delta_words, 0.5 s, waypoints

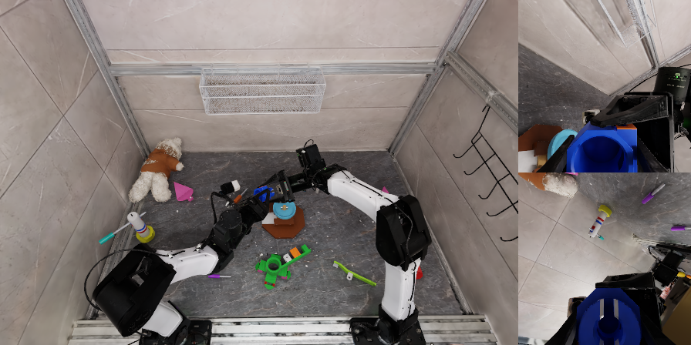R 15 680 477, -94 30 -18, 32 51 -80, 46. L 8 681 474, 50 5 86, 55 -79 -28, 50. Camera 897, 0 77 64, 100 0 0

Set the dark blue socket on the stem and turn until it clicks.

R near 1 tipleft 1 open 15 L right 1 near 2 tipaway 0 close 15
